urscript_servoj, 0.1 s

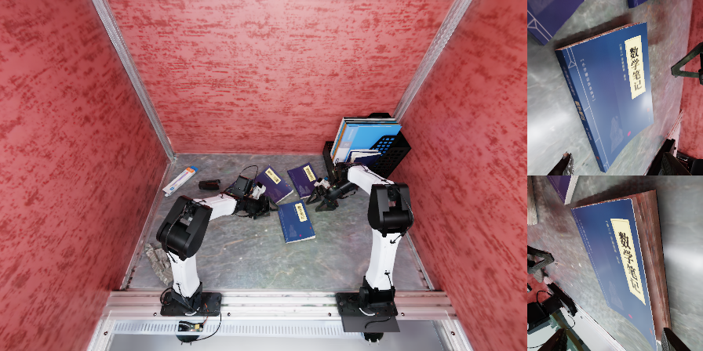R joints 4 124 92 -69 -45 2, 359 -160 87, -18 70 -70, -12 -72 -69, 61. L joints -25 108 60 -6 44 -40, 335 16 82, 9 -80 -59, -6 -60 80, 58. Camera -119 62 883, 63 -1 -78, 0 -100 1
servoj([0.0612, 2.1581, 1.6006, -1.2106, -0.7896, 0.0331]) # right
rq_move(83) # right
servoj([-0.4320, 1.8839, 1.0533, -0.1030, 0.7653, -0.6931]) # left
rq_move(90) # left

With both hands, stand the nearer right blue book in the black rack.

servoj([0.0262, 2.2558, 1.5948, -1.1326, -0.9644, -0.2569]) # right
rq_move(85) # right
servoj([-0.4755, 1.9636, 1.0657, 0.0518, 0.7252, -0.9691]) # left
rq_move(87) # left
